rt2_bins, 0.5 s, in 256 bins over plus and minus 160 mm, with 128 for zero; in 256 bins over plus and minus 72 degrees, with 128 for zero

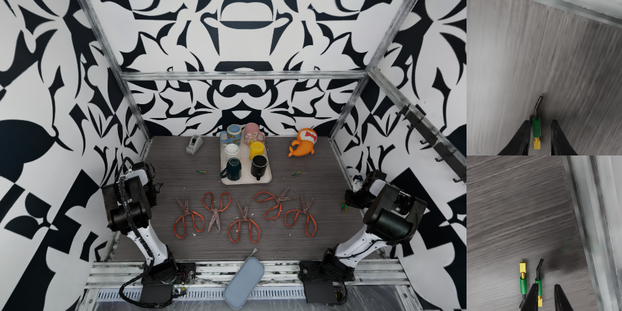R 276 -503 30, 20 -8 -98, -28 -96 2, 17. L 289 451 16, -4 17 -98, 97 24 1, 23. Camera -126 69 901, 63 -2 -78, -1 -100 1

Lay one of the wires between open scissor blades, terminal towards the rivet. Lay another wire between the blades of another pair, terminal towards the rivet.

0 128 128 128 128 128 128 210 129 130 129 128 128 129 196
